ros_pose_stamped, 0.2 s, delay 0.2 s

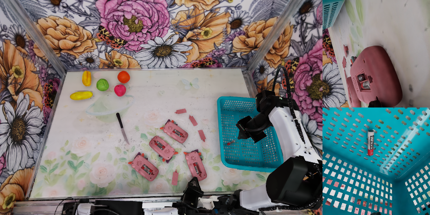R 262 -349 133, -9 17 -98, -89 -45 0, 0. L 108 -153 31, 78 -37 -50, -43 25 -87, 0. Camera 31 6 843, 48 -2 -88, -3 -100 1
right_pose: {position: {x: 0.2619, y: -0.3492, z: 0.1327}, orientation: {x: -0.848, y: 0.521, z: 0.083, w: 0.049}}
right_gripper: {position: 0.0000}
left_pose: {position: {x: 0.1078, y: -0.1531, z: 0.0311}, orientation: {x: -0.449, y: 0.740, z: -0.416, w: 0.277}}
left_gripper: {position: 0.0000}

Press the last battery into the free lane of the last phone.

right_pose: {position: {x: 0.2760, y: -0.3584, z: 0.0858}, orientation: {x: -0.776, y: 0.624, z: 0.071, w: 0.056}}
left_pose: {position: {x: 0.1059, y: -0.1499, z: 0.0127}, orientation: {x: -0.439, y: 0.763, z: -0.390, w: 0.271}}
